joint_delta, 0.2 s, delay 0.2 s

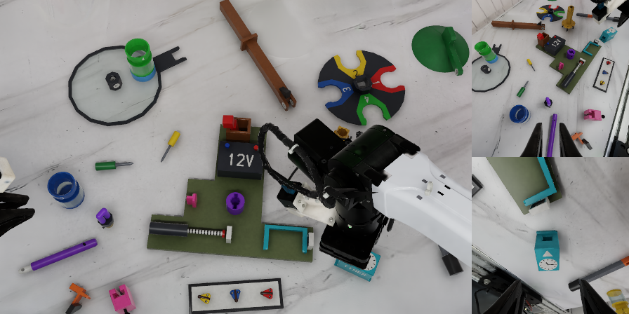R joints 38 90 67 -76 6 -23, 189 -173 101, -7 -18 -98, 88 -48 2, 60. L joints 34 66 61 -87 52 92, 200 280 223, 41 -67 -61, -85 -52 0, 15. Camera -10 16 853, 41 -1 -91, -1 -100 1

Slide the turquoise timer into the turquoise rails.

R504517469509505486501 L501499500499500500499
